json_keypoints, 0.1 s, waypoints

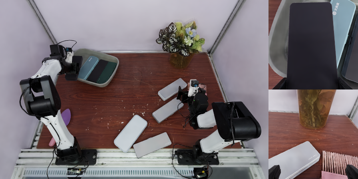R 362 -306 99, 96 -5 -26, -3 -100 7, 94. L 494 400 113, 53 4 -85, -2 -100 -6, 68. Camera -111 10 846, 53 0 -85, 0 -100 0
{"right": {"points": [246.0, -300.1, 130.4, 363.6, -249.3, 95.0, 359.6, -363.1, 102.4]}, "left": {"points": [430.5, 395.4, 214.9, 493.0, 356.2, 110.6, 495.2, 443.7, 115.9]}}

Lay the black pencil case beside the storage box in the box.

{"right": {"points": [246.0, -300.1, 130.4, 363.6, -249.3, 95.0, 359.6, -363.0, 102.5]}, "left": {"points": [481.0, 423.6, 221.5, 541.4, 381.6, 120.6, 557.3, 449.2, 125.9]}}
